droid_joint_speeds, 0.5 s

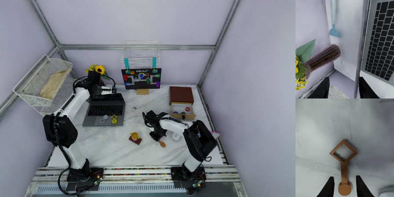R joints 39 95 58 -52 1 -4, 214 -132 34, 1 -1 -100, 68 -73 1, 34. L joints -8 105 99 -48 -8 84, 481 258 205, 59 5 -80, -81 1 -59, 43. Camera -130 -54 881, 63 -1 -78, -1 -100 1

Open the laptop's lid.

[0.00, 0.00, 0.00, 0.00, 0.00, 0.00, 0.63, 0.00, 0.00, -0.01, 0.01, 0.00, 0.00, 0.52]
